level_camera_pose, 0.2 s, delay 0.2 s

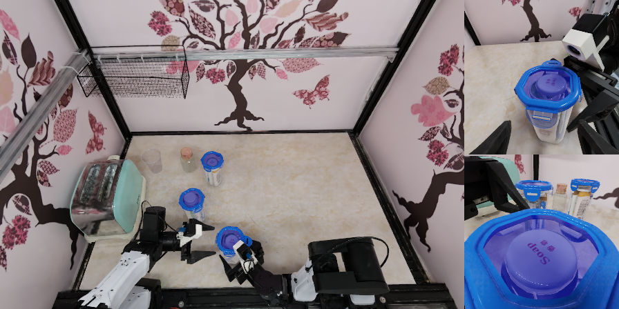R -5 789 266, -62 18 76, 77 -5 64, 89. L -74 743 276, 97 23 10, 9 8 -99, 72. Camera 875, -1 77 64, 100 1 0
R499697317438518576577495564089 L481686319597523510509508401072

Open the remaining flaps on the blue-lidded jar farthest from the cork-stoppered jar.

R497697317437515576577499564088
